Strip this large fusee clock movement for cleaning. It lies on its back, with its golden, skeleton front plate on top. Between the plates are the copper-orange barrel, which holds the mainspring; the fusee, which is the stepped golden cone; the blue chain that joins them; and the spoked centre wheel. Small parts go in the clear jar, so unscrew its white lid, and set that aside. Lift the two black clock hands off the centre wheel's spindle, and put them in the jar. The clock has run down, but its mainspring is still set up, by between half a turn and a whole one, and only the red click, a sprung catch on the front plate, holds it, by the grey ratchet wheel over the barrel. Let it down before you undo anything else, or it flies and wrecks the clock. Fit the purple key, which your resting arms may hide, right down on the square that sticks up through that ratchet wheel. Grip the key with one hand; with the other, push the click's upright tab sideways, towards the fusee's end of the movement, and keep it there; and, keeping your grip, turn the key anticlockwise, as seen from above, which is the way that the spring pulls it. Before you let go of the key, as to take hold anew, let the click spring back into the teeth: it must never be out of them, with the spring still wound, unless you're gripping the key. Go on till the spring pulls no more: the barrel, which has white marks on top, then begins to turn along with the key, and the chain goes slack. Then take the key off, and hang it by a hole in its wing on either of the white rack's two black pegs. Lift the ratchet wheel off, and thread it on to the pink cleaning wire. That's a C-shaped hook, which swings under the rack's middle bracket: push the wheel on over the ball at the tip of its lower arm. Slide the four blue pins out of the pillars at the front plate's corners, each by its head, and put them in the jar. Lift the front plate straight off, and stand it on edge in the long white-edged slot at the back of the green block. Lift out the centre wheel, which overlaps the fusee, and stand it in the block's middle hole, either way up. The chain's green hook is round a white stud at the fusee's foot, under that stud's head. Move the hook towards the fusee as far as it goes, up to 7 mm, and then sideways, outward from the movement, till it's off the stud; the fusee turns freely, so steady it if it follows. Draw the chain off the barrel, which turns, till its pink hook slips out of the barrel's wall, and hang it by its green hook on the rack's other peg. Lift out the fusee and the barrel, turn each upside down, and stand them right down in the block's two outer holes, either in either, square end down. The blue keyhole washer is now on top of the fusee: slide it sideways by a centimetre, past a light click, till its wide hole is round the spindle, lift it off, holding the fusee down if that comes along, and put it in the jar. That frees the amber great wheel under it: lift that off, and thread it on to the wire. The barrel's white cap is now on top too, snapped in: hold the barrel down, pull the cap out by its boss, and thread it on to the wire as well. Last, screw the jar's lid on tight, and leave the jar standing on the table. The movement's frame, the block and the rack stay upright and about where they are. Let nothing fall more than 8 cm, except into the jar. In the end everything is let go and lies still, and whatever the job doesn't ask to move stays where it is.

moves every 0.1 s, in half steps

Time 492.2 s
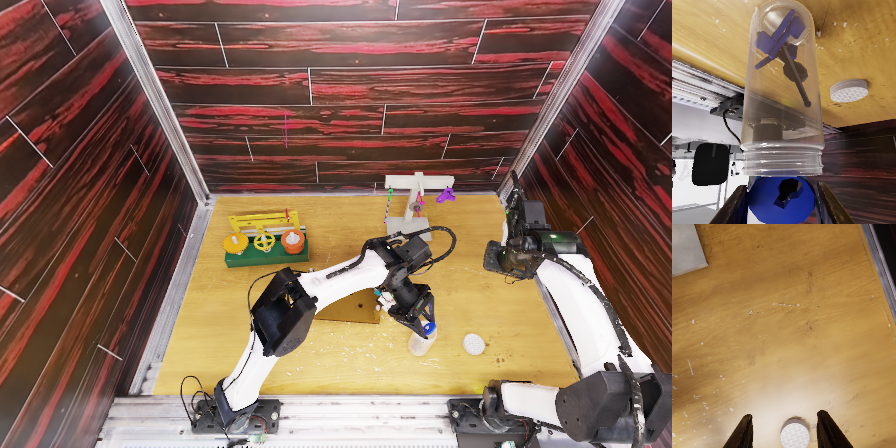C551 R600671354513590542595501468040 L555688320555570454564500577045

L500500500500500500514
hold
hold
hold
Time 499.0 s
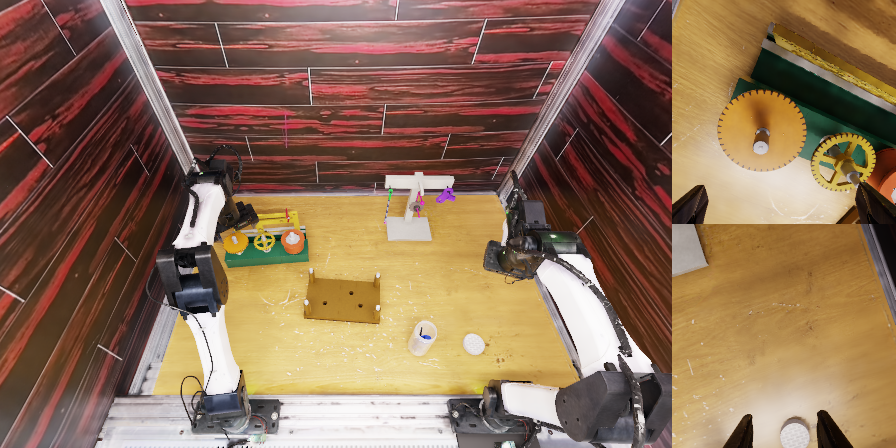C551 R600671354513590542595501468040 L426685390496598517586494551089

L469540511494500508500
L469542509494500508500
L469546509492500507500
L468546510494500508500
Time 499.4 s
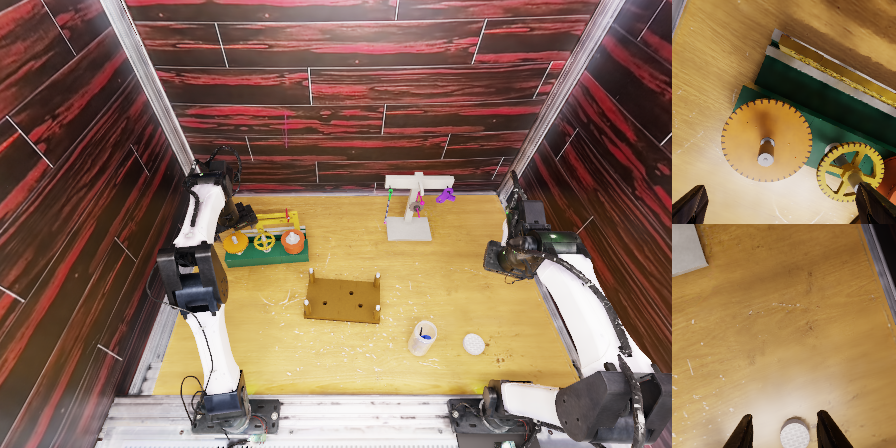C551 R600671354513590542595501468040 L425687391495598517586496551089

L471542508493500505500
L475538505493500505500
L478534504494500504500
L479532505494500504500
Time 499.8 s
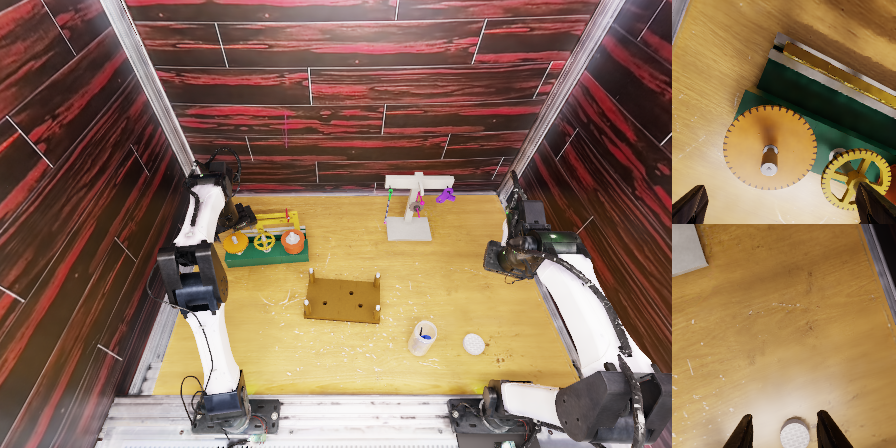C551 R600671354513590542595501468040 L424688391494598517586497550089

L480532503494498504500
L480532503494498504500
L483526503494498504500
L488516501
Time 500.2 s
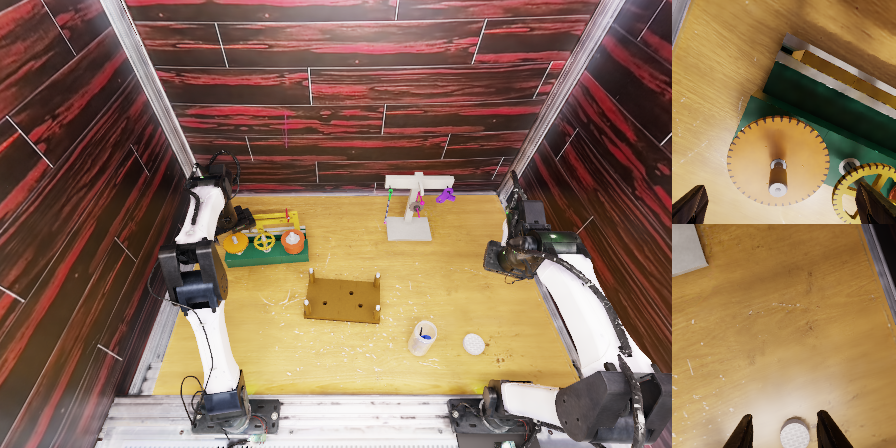C551 R600671354513590542595501468040 L422692391493599514586499551089

L496504500
hold
L500496500
L502496501
L502496501
L502496501
L502496501
L502496501
L502496501
L502496501
L502496501
L501500503
L499504502
L499512502
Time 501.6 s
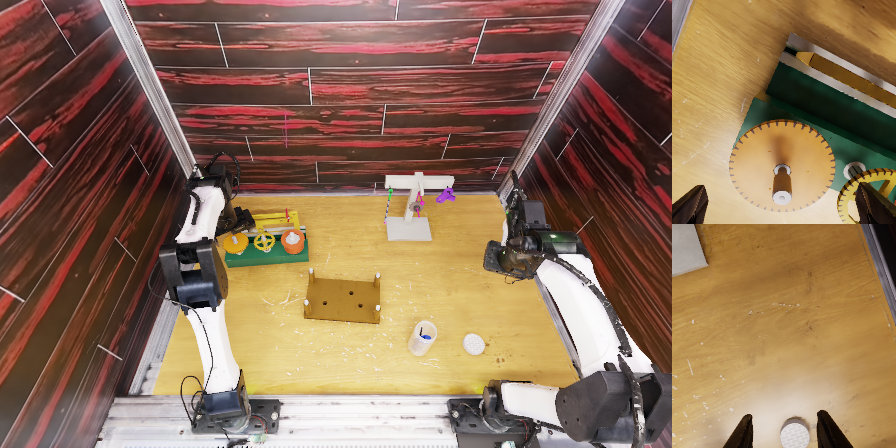C551 R600671354513590542595501468040 L421693392492599514586500551089

L499520502
L500526500
L501518498
L500516500
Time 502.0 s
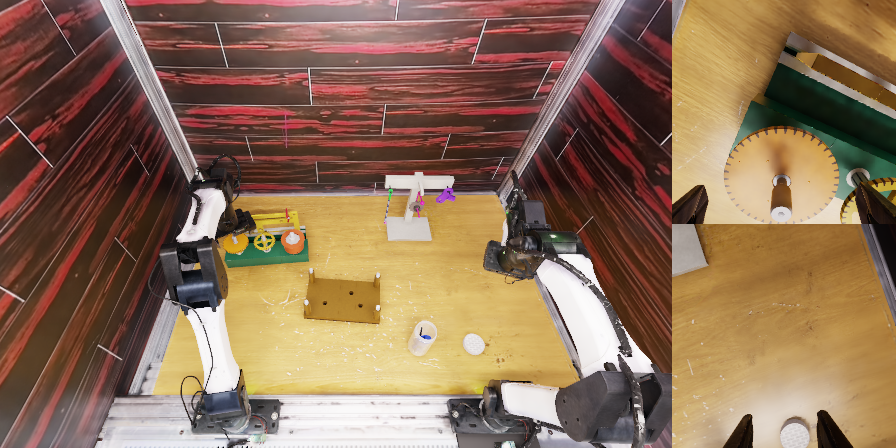C551 R600671354513590542595501468040 L421695392492599514586500551089

L500518500
L499520497
L499516497
L500512500
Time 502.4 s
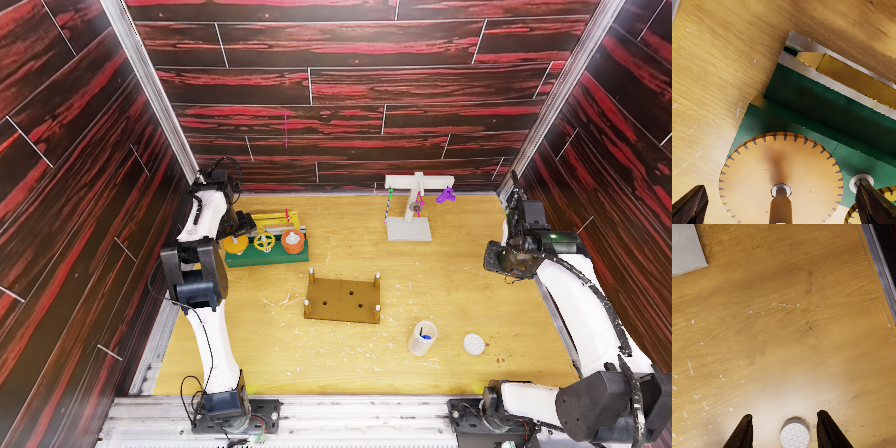C551 R600671354513590542595501468040 L421697392492599514586500551089

L500508500
L499508497
L500508496
L500508496
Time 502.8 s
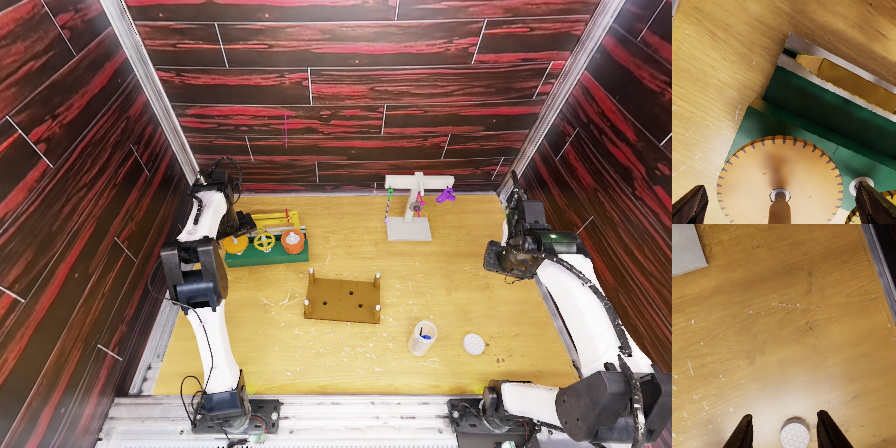C551 R600671354513590542595501468040 L421698392492599514586500551089

L500504496
hold
hold
hold
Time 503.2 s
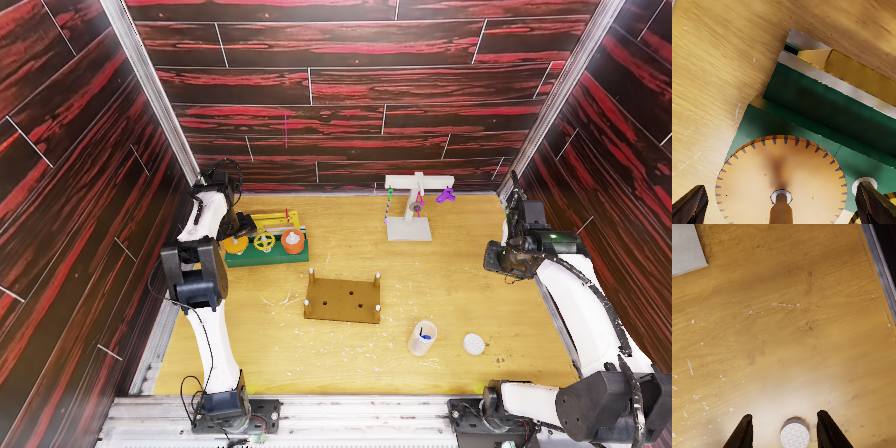C551 R600671354513590542595501468040 L421698392492599513586500551089

L500498500502500501460
L500498500502500501460
L500496500502500501460
L500498500502500501460
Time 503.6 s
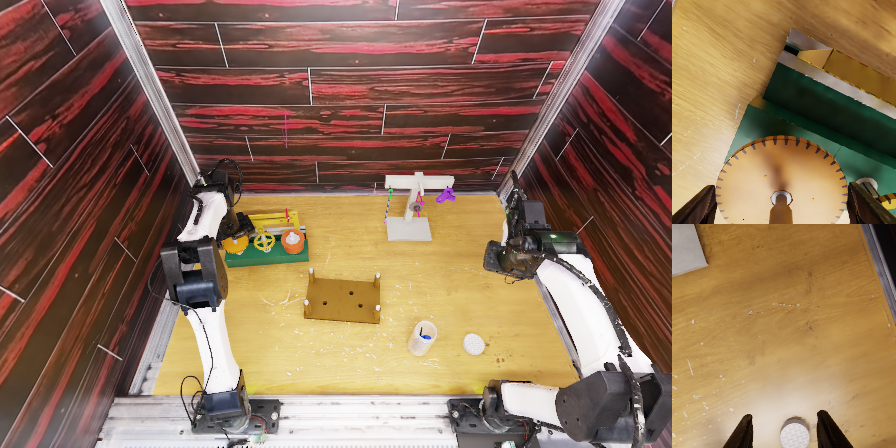C551 R600671354513590542595501468040 L421699392492599514586500551077

L500498500500500500460
L500496500
L500494500
L500490500
L500486500
L500478500
L500470500
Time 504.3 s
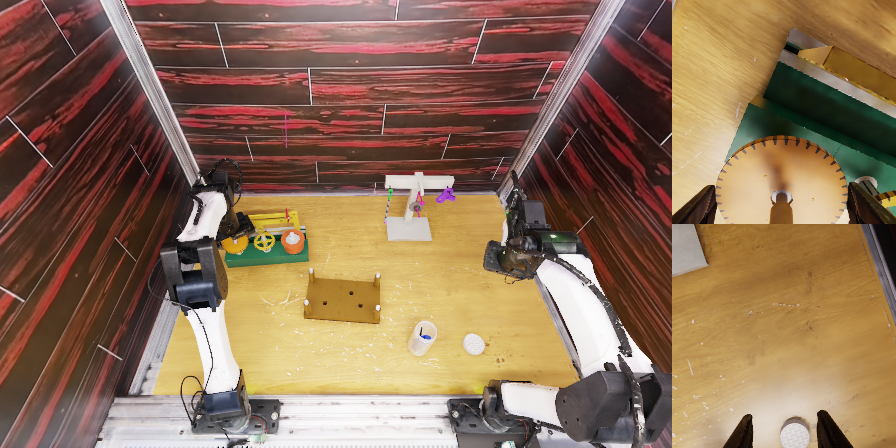C551 R600671354513590542595501468040 L421698392492599514586500551077

L499460502
L500456500
L499456497
L500462496
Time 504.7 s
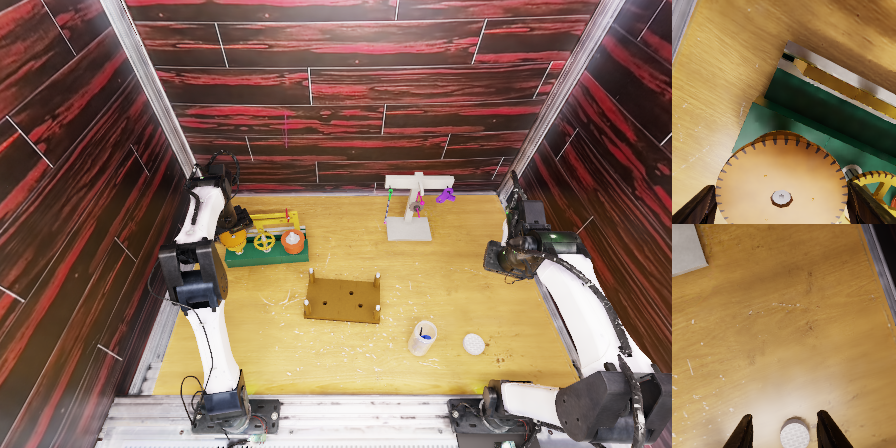C551 R600671354513590542595501468040 L421691392492598516586499551077

L501474494
L501482494
L501494494
L500500496
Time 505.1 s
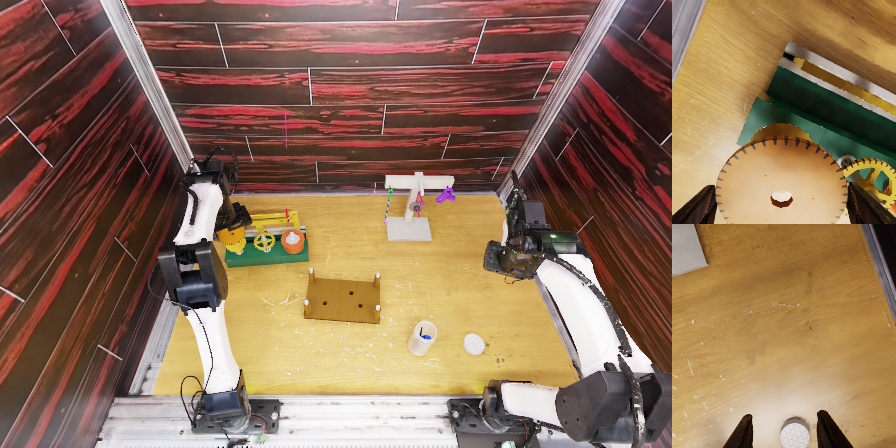C551 R600671354513590542595501468040 L421688392492598515586499551077

hold
hold
hold
L499506502
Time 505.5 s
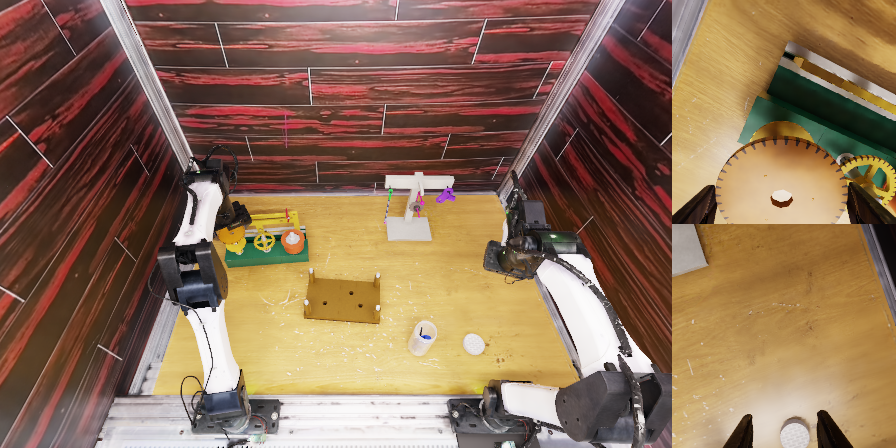C551 R600671354513590542595501468040 L421687392492599515586500551077

L500510500
L500508500
hold
hold
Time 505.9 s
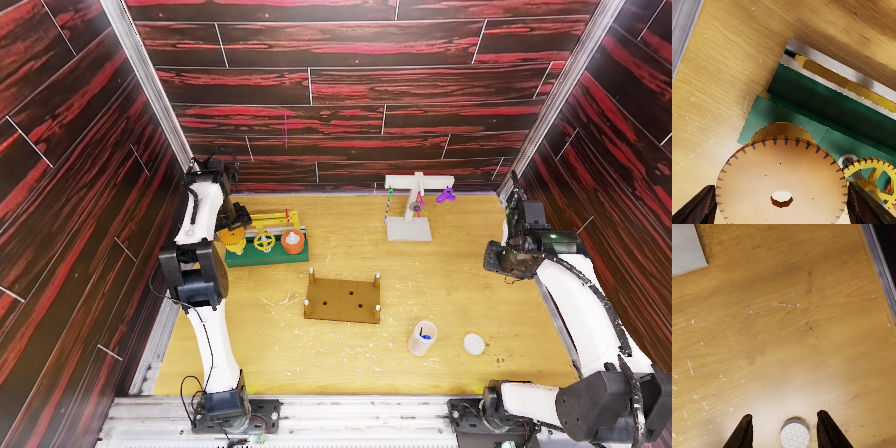C551 R600671354513590542595501468040 L421688392492599513586500551077

hold
L509496500504502500490
L517492502506504501490
L542482501511508505490
L562464502518512509490
L585446505528516512490
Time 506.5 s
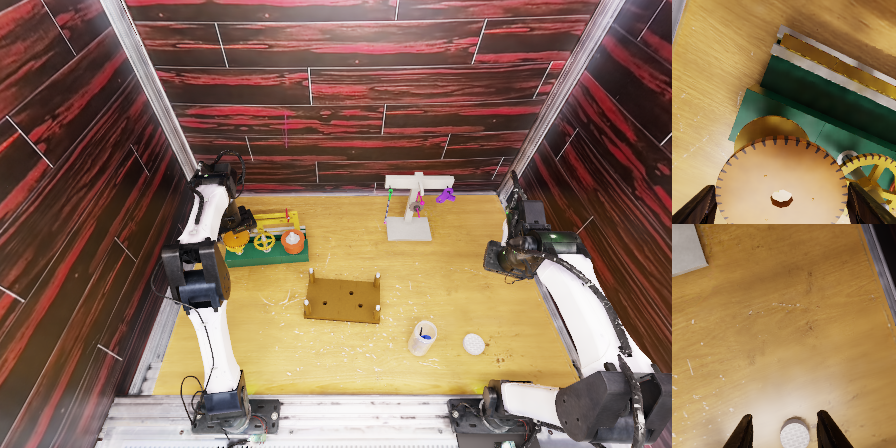C551 R600671354513590542595501468040 L426690391491599513588502547077

L594432510536516514490
L586430512538512513490
L580438514537510515490
L579448513536508514490
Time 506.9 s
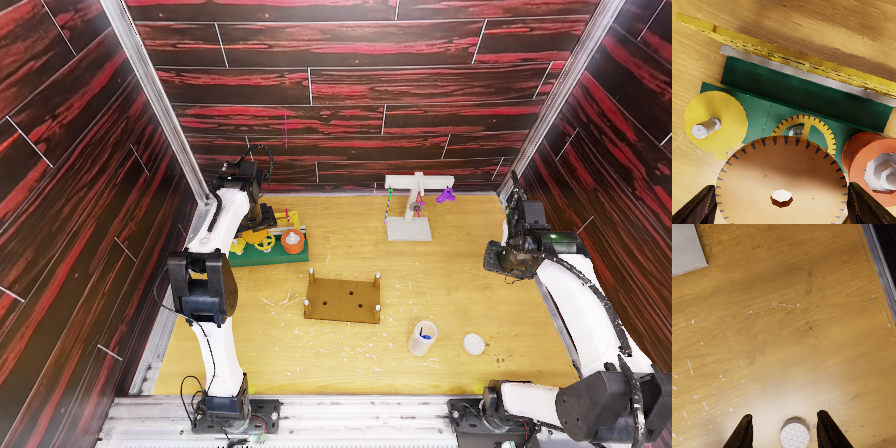C551 R600671354513590542595501468040 L441683391487595527593502537077

L582454511536510514490
L557460511529504508490
L557456511531504509490
L562456514536506509490
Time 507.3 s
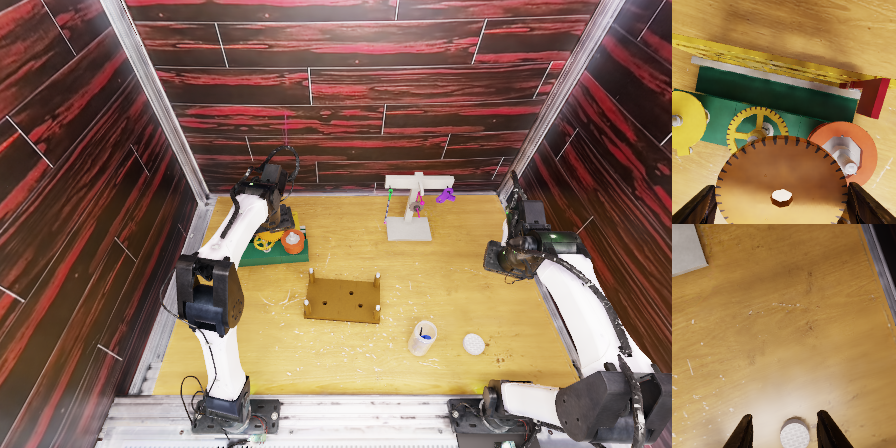C551 R600671354513590542595501468040 L452682392484592537595505531077

L576456510537508512490
L563456508532506507490
L565454513535506507490
L564458510537506508490
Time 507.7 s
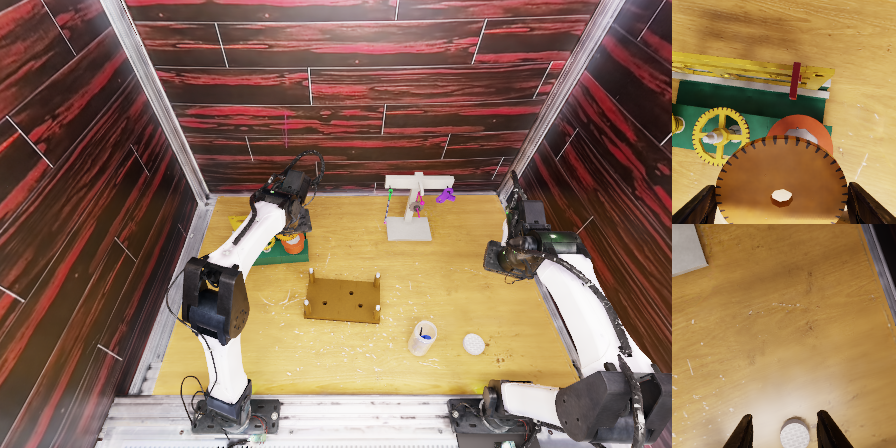C551 R600671354513590542595501468040 L463680392482587547597508524077

L575458507537508510490
L563458508533506506490
L566458511536506505490
L566460511538506506490
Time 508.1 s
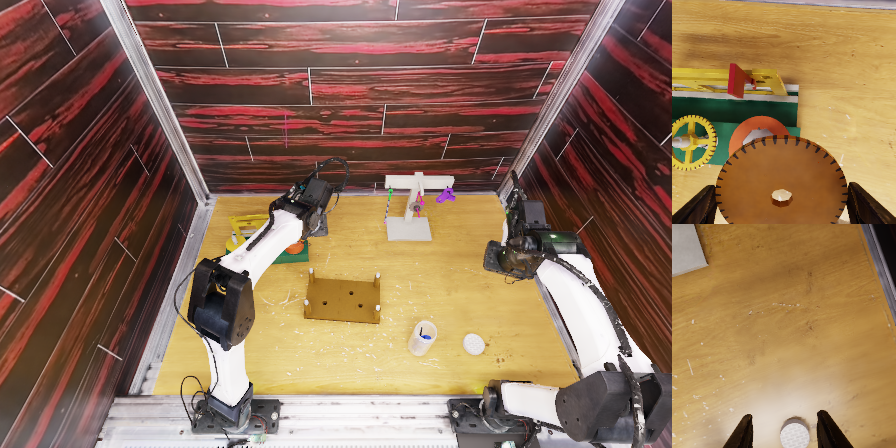C551 R600671354513590542595501468040 L475679392481580556598511517077

L577462508538508508490
L564460506532506503490
L565464509534506504490
L566472511535506507490
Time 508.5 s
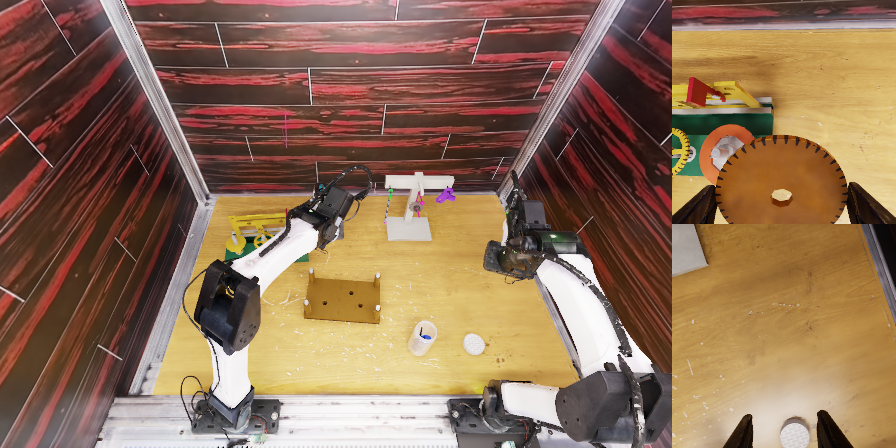C551 R600671354513590542595501468040 L486677392482572567598514512077

L579478509536510509490
L566484507529508506490
L570492509528510507490
L571496511529510510490
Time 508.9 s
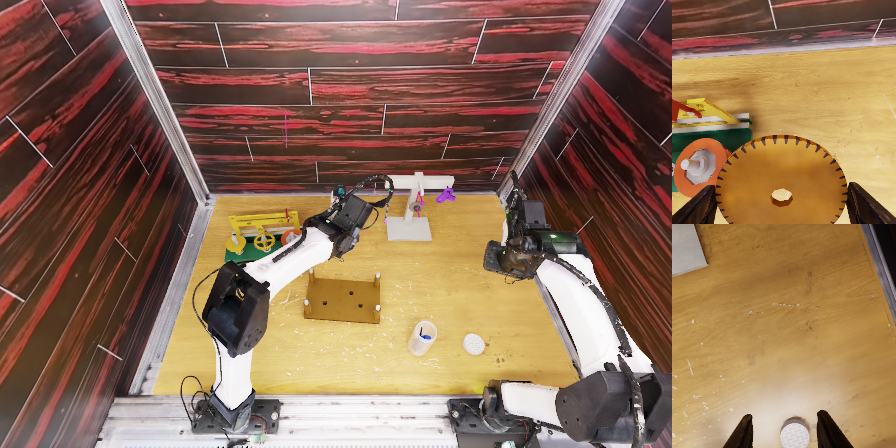C551 R600671354513590542595501468040 L497676392484563576598516507077

L583498509532512512490
L567496505527508509490
L571494502528510507490
L571490507529508508490
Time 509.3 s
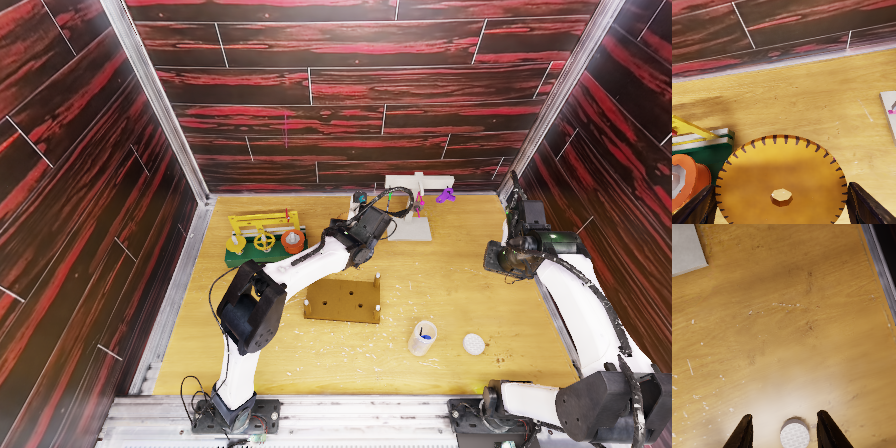C551 R600671354513590542595501468040 L508677393486555583598522502077

L584492507533512510490
L568494503528508507490
L575488503529510506490
L576480505531510505490
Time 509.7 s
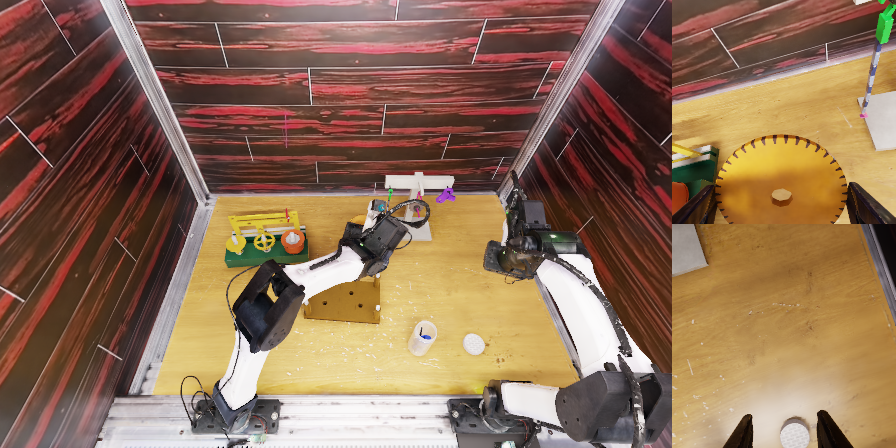C551 R600671354513590542595501468040 L518680393489546588596529497077

L588480507536512505490
L574480504529510501490
L580472503531510500490
L582464506533510501490
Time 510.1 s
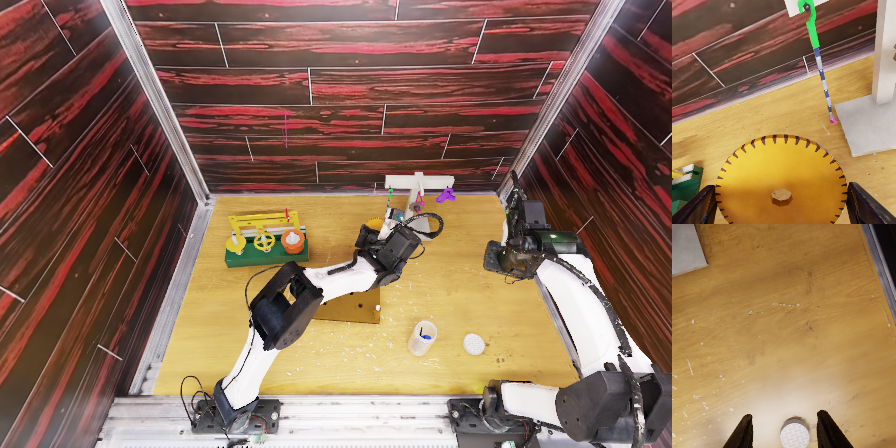C551 R600671354513590542595501468040 L529683393492537593593536493077

L596462506538514501490
L574468500530510499490
L576472496529512501490
L581466499530512499490
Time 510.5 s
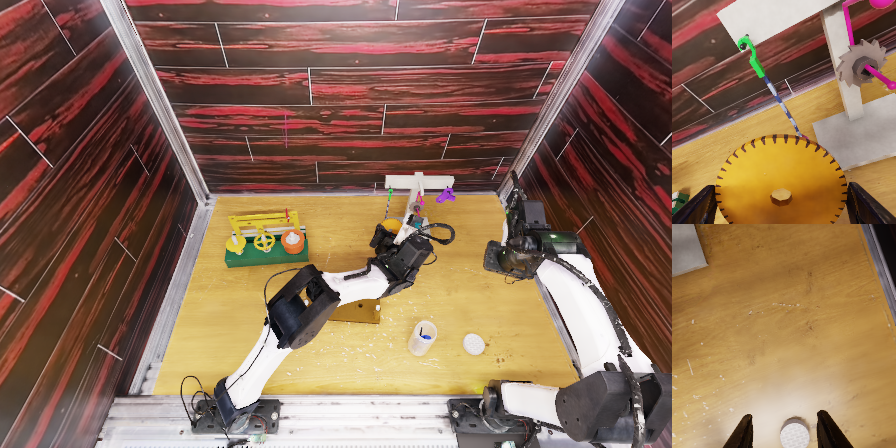C551 R600671354513590542595501468040 L541684394498527596590542490077

L589464501532514499490
L574470495528512498490
L565472491526510498490
L556468492524508497490
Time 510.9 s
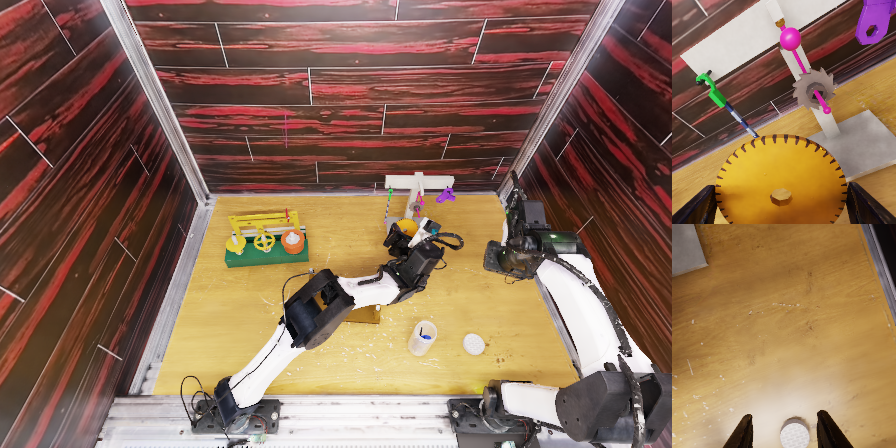C551 R600671354513590542595501468040 L551685395503517598587548489077

L552464495523508494490
L548468493519508494490
L543470491517506493490
L539472491515506492490
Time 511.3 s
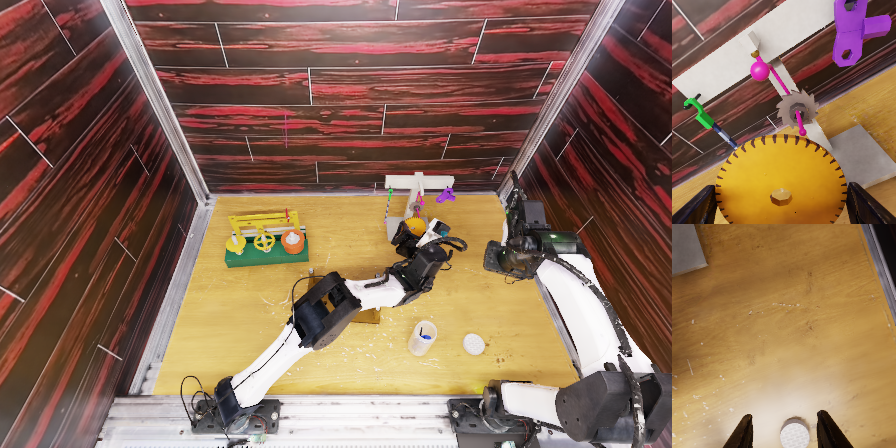C551 R600671354513590542595501468040 L557684396506511599586550489077

L531476489514506491490
L526478489511506492490
L528478490511506492490
L532476490512506490490
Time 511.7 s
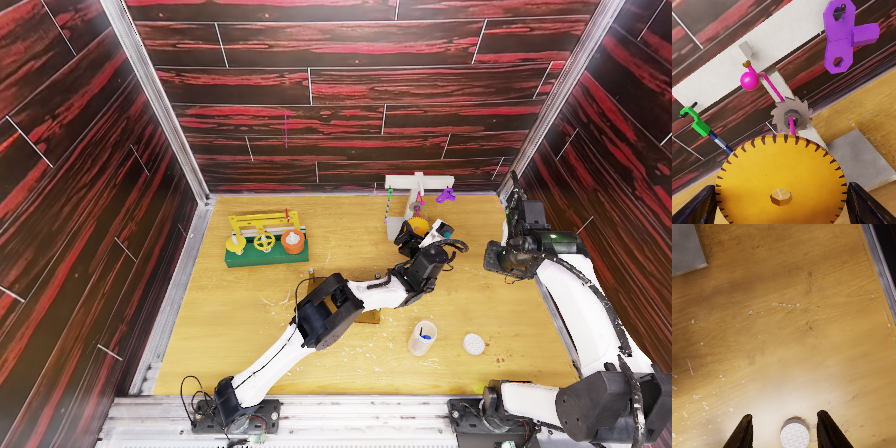C551 R600671354513590542595501468040 L559683396507509599585552490077

L535478489512506490490
L530480486509506491490
L522482487507506490490
L518480487507506490490
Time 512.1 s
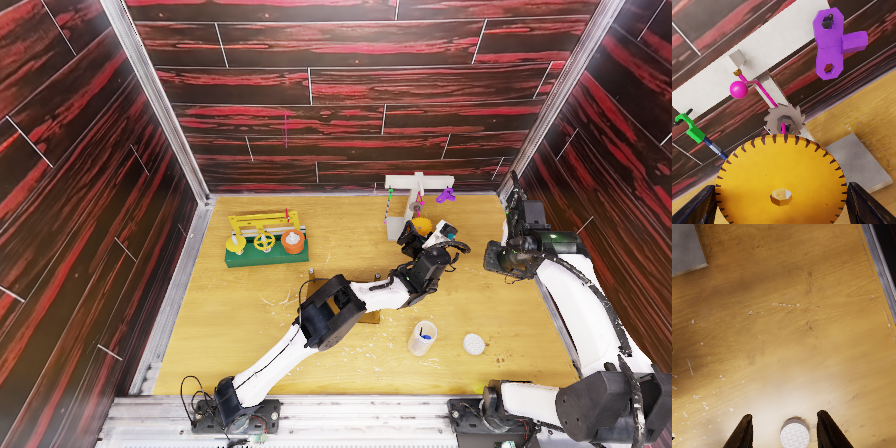C551 R600671354513590542595501468040 L561683396508507599584553490077

L515480488508504488490
L515480488506504488490
L515482488506504488490
L514486489505504491490
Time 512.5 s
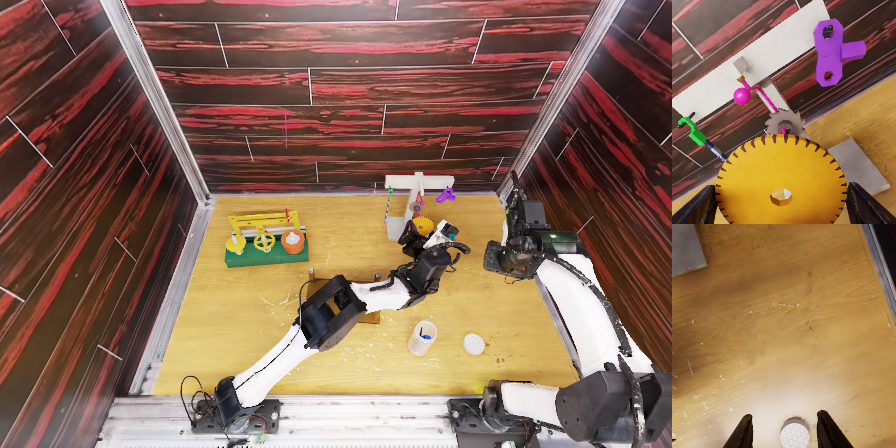C551 R600671354513590542595501468040 L562682395509505599585551490077

L511488492504504493490
L506494496
hold
hold
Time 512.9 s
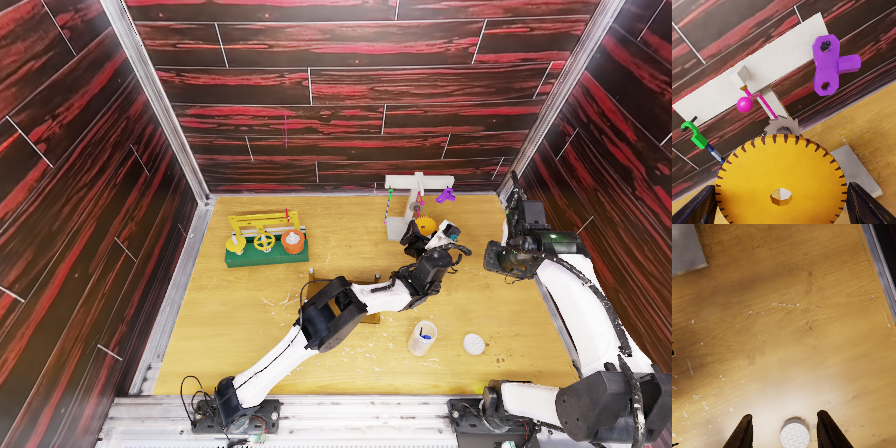C551 R600671354513590542595501468040 L563680394509504599587549490077

hold
L499504502
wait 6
L497504505
L495504509
L497506514497498501490
L497508519
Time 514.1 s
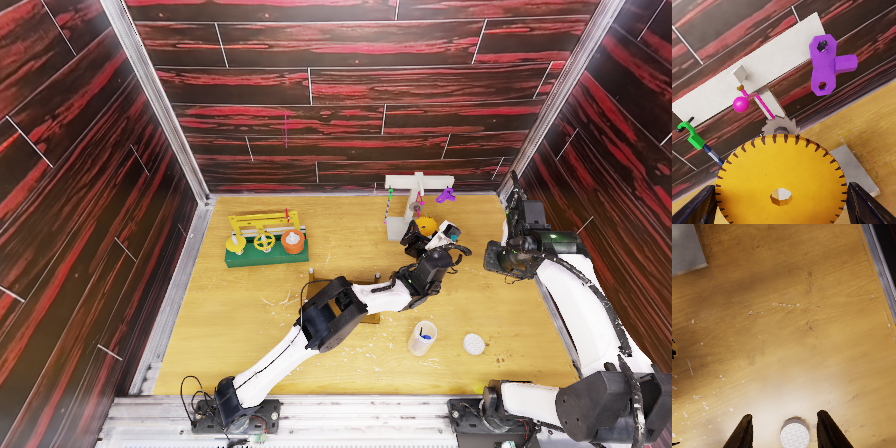C551 R600671354513590542595501468040 L563681394510504599586549489077

L495508527
L492508529
L490506529497498501490
L492504525
